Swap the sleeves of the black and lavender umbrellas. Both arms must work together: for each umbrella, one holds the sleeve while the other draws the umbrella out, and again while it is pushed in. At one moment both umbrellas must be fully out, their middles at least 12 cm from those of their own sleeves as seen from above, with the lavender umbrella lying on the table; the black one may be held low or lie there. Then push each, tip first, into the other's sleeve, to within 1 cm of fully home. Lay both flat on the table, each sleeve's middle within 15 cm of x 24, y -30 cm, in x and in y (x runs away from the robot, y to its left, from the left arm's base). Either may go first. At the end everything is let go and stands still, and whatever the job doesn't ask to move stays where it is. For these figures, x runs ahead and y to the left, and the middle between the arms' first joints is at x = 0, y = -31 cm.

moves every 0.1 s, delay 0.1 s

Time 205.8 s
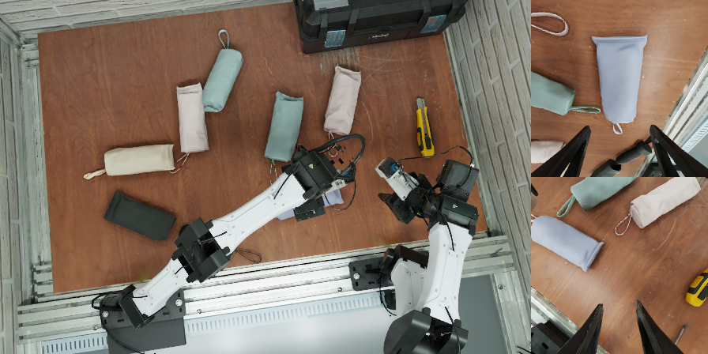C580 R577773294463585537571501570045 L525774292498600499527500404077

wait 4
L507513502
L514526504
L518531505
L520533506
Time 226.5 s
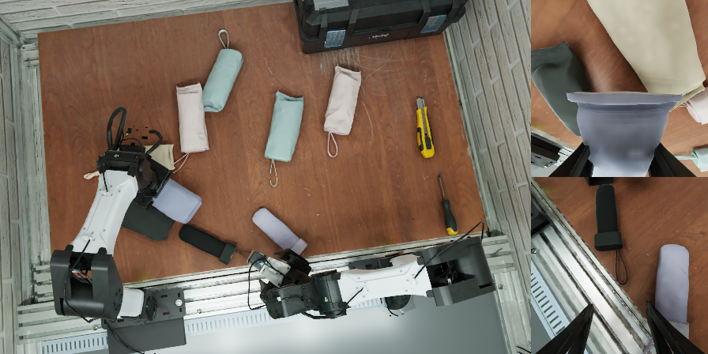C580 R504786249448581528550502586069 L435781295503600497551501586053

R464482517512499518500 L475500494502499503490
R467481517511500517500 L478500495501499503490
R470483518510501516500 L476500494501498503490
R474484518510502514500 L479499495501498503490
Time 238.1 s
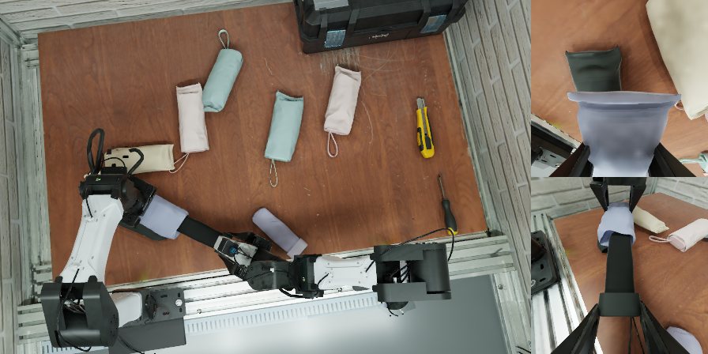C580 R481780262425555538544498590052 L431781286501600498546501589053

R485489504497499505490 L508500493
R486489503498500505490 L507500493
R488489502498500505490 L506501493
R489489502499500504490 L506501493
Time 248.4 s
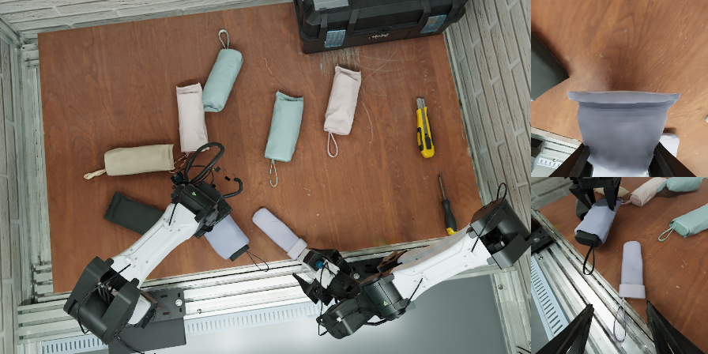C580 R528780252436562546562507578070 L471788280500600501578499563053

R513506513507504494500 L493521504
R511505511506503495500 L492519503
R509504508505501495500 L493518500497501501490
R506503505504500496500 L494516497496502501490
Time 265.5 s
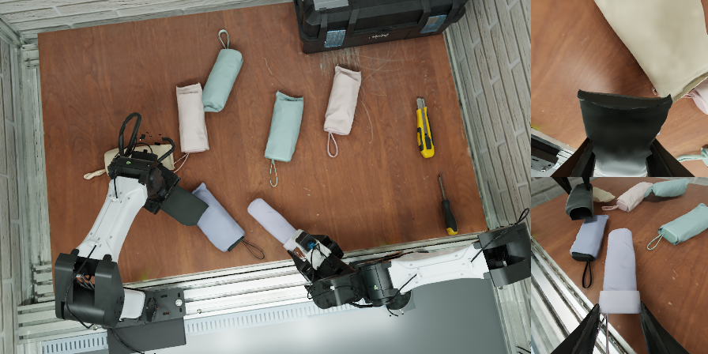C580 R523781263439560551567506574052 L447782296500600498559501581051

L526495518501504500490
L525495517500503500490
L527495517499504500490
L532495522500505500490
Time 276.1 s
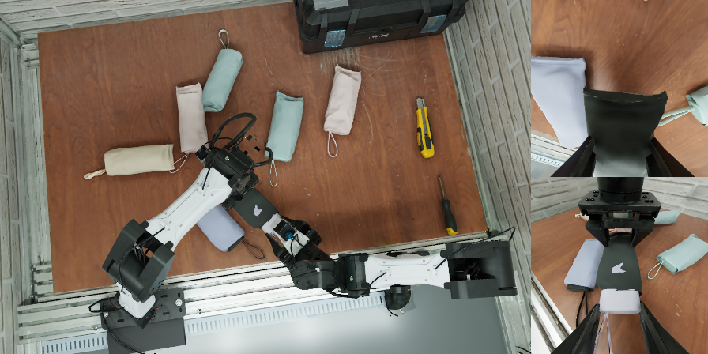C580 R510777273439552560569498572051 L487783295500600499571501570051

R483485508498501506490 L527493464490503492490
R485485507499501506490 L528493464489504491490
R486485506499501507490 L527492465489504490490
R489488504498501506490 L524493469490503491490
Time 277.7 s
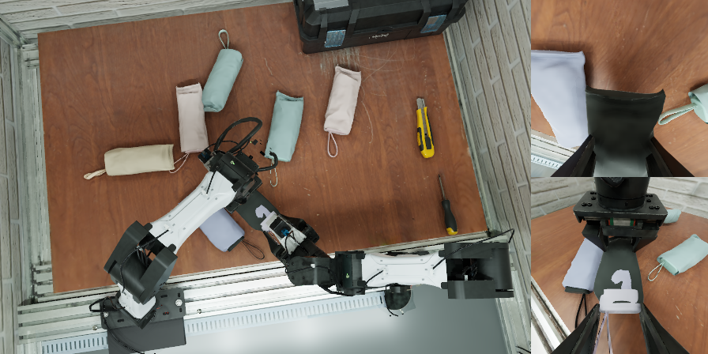C580 R509777274440553559569498572051 L488783294499600499572501570051

R507514493496496493490 L496492498
R507515493496496493490 L496493498
R507515493496496493490 L496492498
R507515493496496493490 L496493498
R507515493496497493490 L497494499
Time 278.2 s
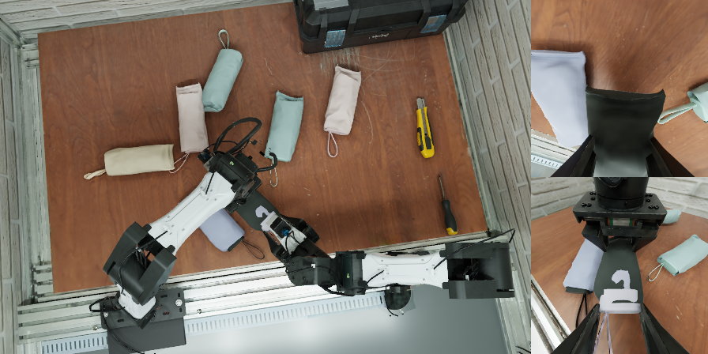C580 R509776274439553559569499573051 L488782294499600500571501570051

R508516494496497493490 L498495499
R509517494497497492490 L499497500
R509517495497498492490 L500497500
R510517496498498492490 L501497501
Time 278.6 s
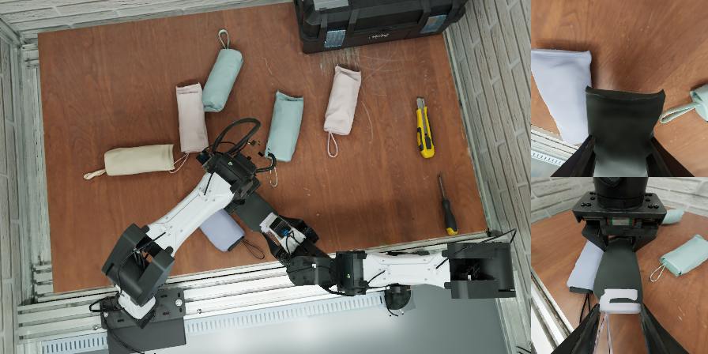C580 R509776273438553558568500573051 L487782293498600498571502570051

R509517496498498492490 L502497502
R509516497498498492490 L502497502
R509516497498498492490 L502497502
R509515497499499493490 L502497502
R508514498499499494490 L502497503
R508514498499499494490 L502497503
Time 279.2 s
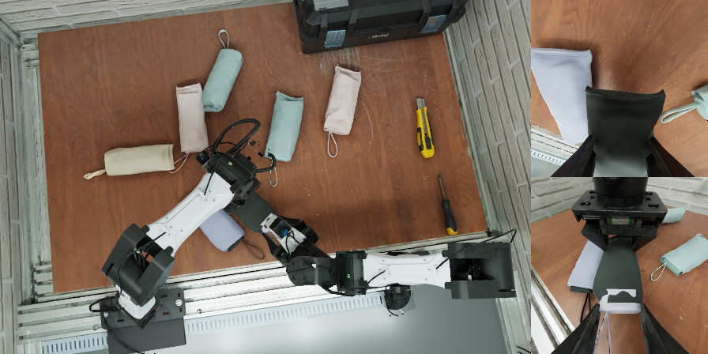C580 R509776273438554557568500573051 L487782293499600498571502570051

R508513498499499494490 L501497503
R508512498499499494490 L501497503
R507511499500499495490 L501497503
R507511499500499495490 L501497503
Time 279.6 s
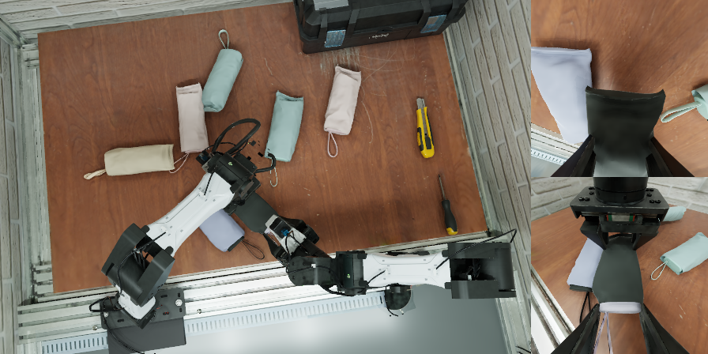C580 R509777273439555557568500574051 L487782292499600498571502570051

R507510499500499495490 L501497503
R507510499500499495519 L501497503
R507510499500499495519 L501497503
R504507500500500497514 L501498502
R489484502501501508500 L501503502
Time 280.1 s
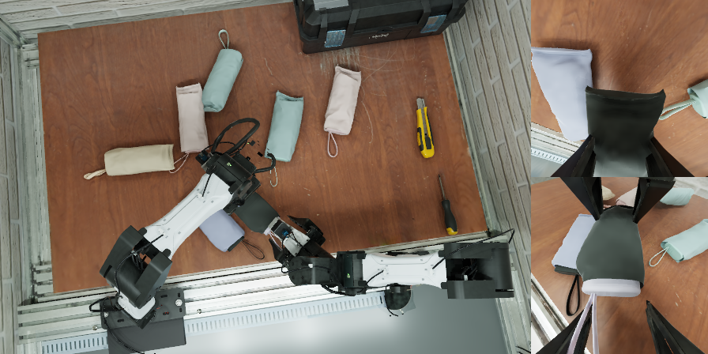C580 R516786271448566554565490575069 L488780293501600500571500570051

R480474503502502514500 L500507500
R480474503502502514500 L500507500
R485473499502502513500 L500507500
R492474494502502512500 L500507500
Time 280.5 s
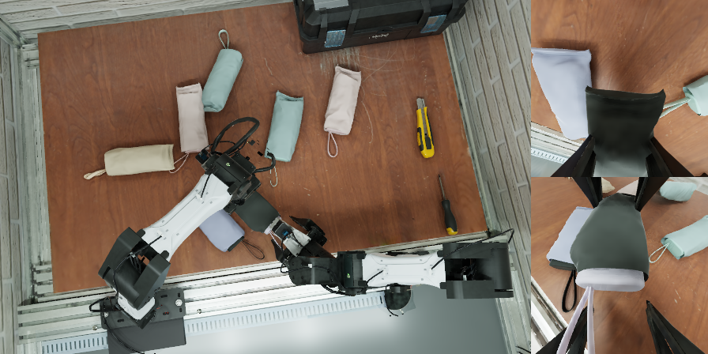C580 R514783271444563555566494575069 L488780293501600500571500570051

R504470487501502509500 L500507500
R515469481501501504500 L500506500
R517474485 L500504500
R524483483498503495500 L504507502502502503490
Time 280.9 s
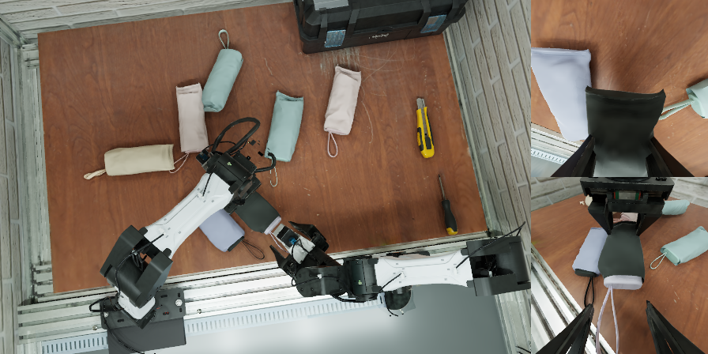C580 R515772265438558553565500576069 L488781293500600499571501570051

R532495480495504489500 L508511503504503504490
R538497474492504487500 L511514505505504506490
R532499483494505489500 L510510505505504505490
R535500485494506489500 L511508507507504505490
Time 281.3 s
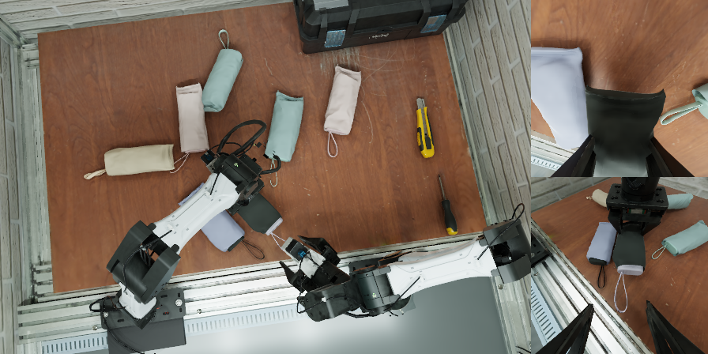C580 R521769256442566547563501577069 L490786293496600500574503567051

R537501484494506488500 L510507509508504505490
R536498479493504489500 L510508509508504506490
R532499483494504490500 L509508508507503505490
R525503493497505492500 L502508511506502504490
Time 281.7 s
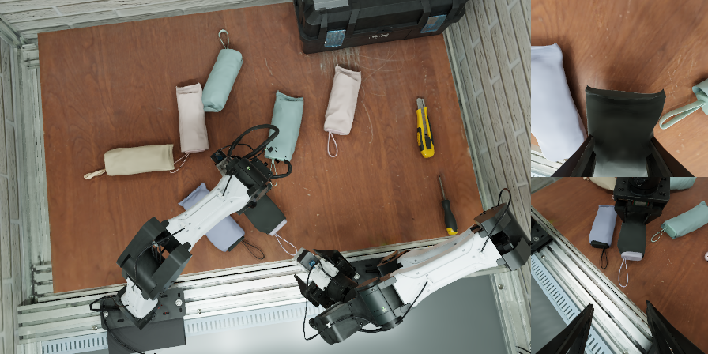C580 R530768248448575542565502576069 L494789294492600505577503564051

R517505500499504494500 L496508513505500503490
R510504503500503496500 L492508515504500502490
R506502501 L491508513503500502490
R504501500 L489508512503500502490
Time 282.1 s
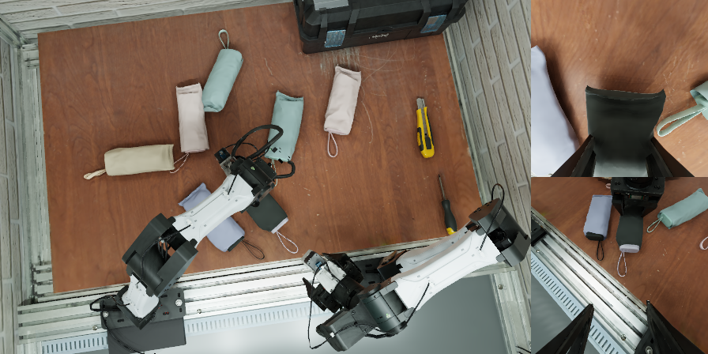C580 R533769249452577543567501574069 L494791297492599507577501564051

R503501500 L491507508502500503490
L491508505501501503490
L490509504501501503490
L489510505501501503504
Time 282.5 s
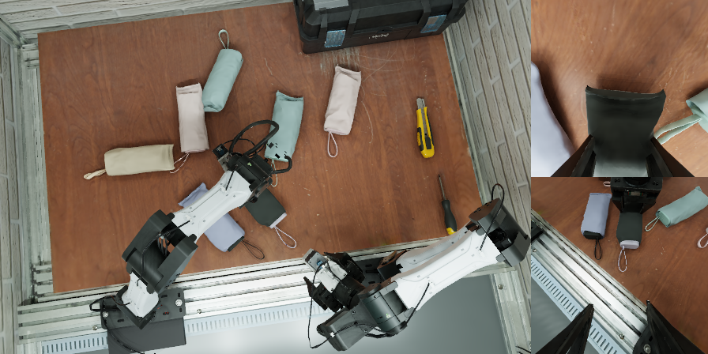C580 R534769249453577543568500573069 L493792299493599509577500564051

L489510505501500503490
L490508503500500503493
L492506501500500503493
L492505500500500504493
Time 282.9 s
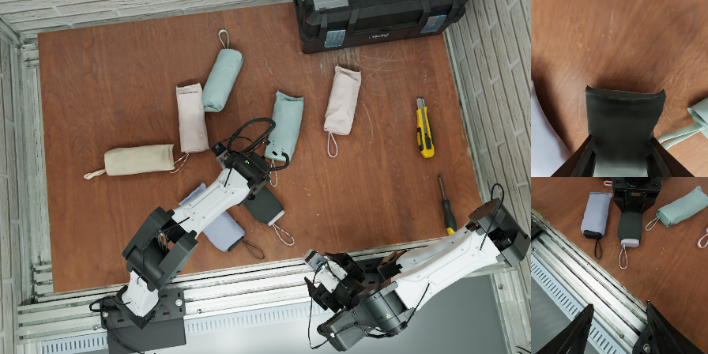C580 R534769249453577543568500574069 L492794301493599509577500564051

L493504499500500503490
L493504499501500503490
L493503499501500503490
L494503499501500503490
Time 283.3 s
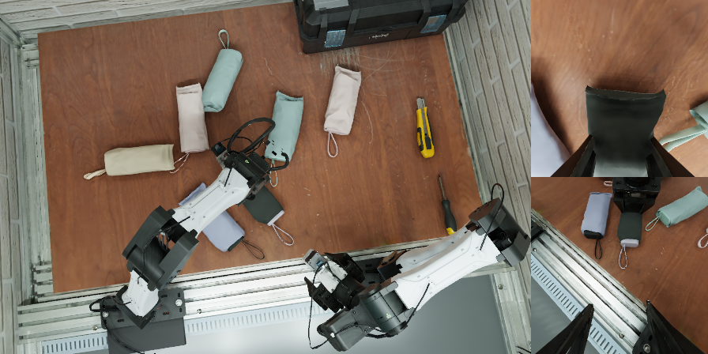C580 R534769249453577543568500574069 L491794301492599509577500564051

L494502499
L495502499
L496501498
L497501497
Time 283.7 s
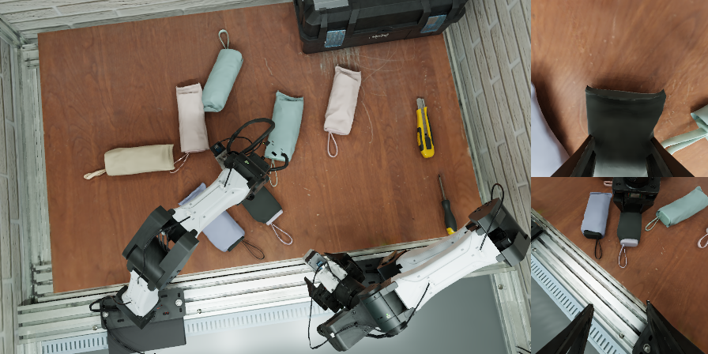C580 R534769249453577543568500574069 L491795301491599510577501564051

L497501497
L498501497
L498500497499500501523
L498500497498500501524
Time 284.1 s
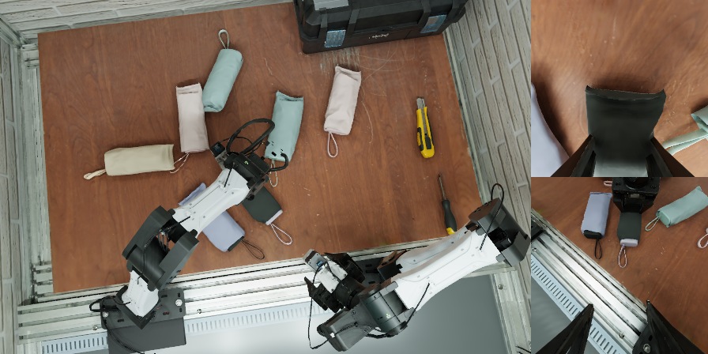C580 R534769249453577543568500574069 L490795301490599510577501564057

L499500498499500500516
L502498502
L503498503
L503498503
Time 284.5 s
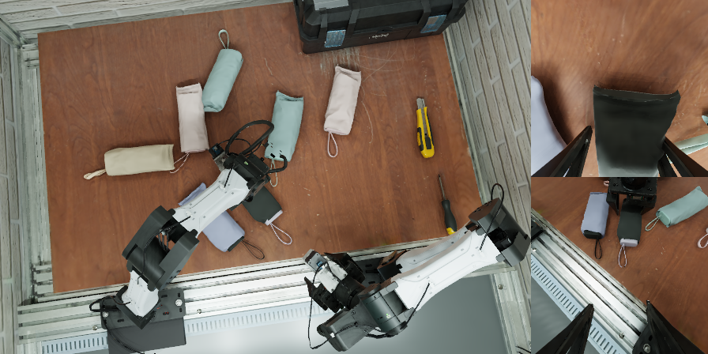C580 R534769249453577543568500574069 L489795300489599509577503564073

L503481503
L503464503
L498447502
L493435501
L477432495
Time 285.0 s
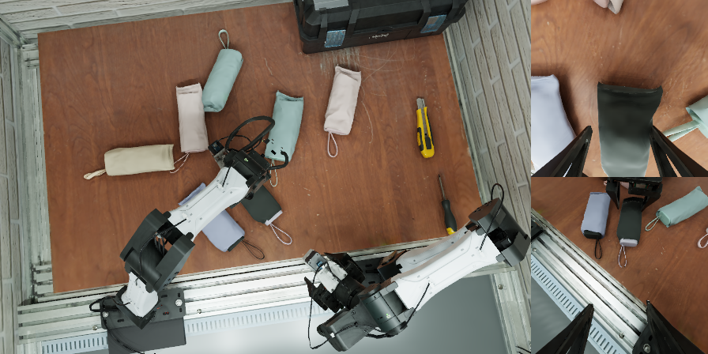C580 R534769249453577543568500574069 L489785301490599509577502564073

L464435490
L470456490
L484475492
L497491495498503501500
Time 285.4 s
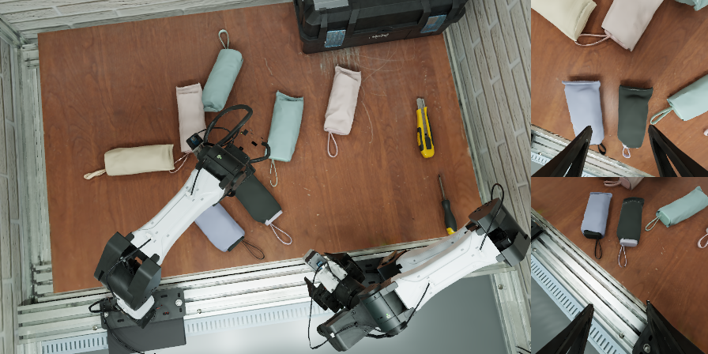C580 R534769249453577543568500574069 L479769300490599510576501565073

L503496498
L504496500
L505496501
L505497502
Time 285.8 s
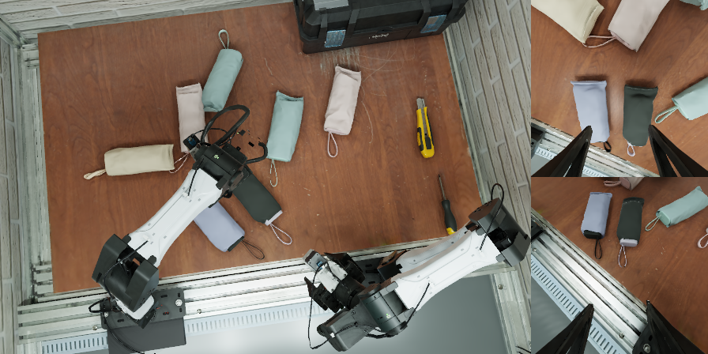C580 R534769249453577543568500574069 L479769299489599509577503564073

L504498501
L503500500
L502501499
L501502499
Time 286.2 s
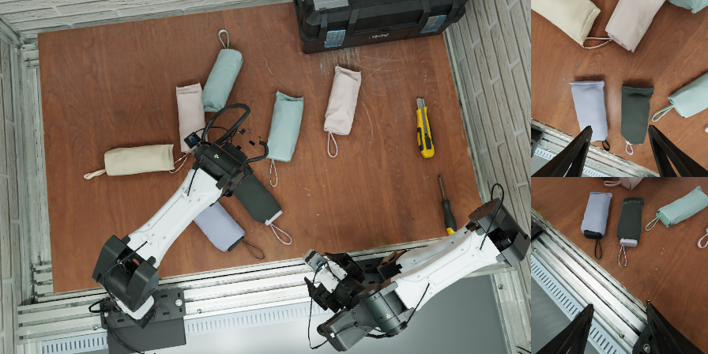C580 R534769249453577543568500574069 L480768300490599510577502564073

L501502499
hold
hold
hold
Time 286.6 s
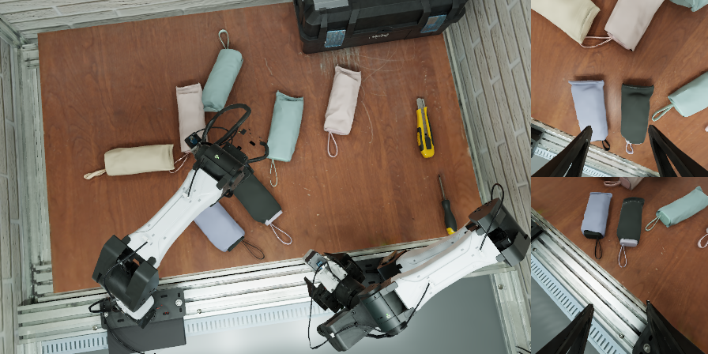C580 R534769249453577543568500574069 L480768299490599509577502564073

hold
hold
hold
hold
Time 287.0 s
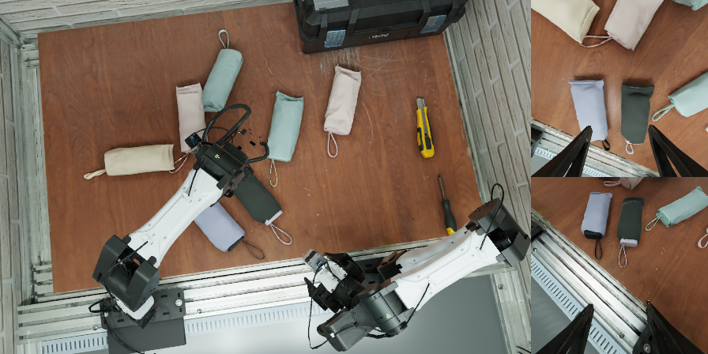C580 R534769249453577543568500574069 L480768299490599509577502564073

hold
hold
hold
hold
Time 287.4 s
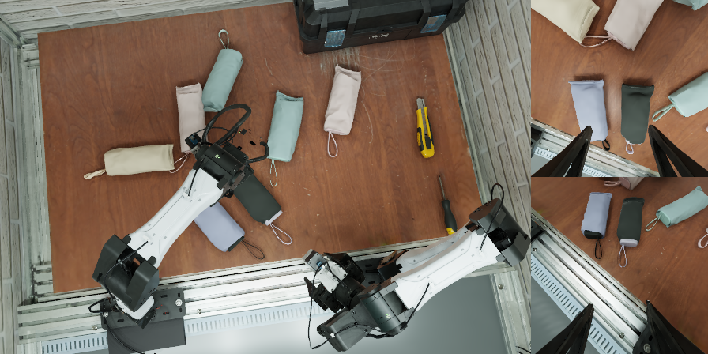C580 R534769249453577543568500574069 L480768299490599509577502564073

done
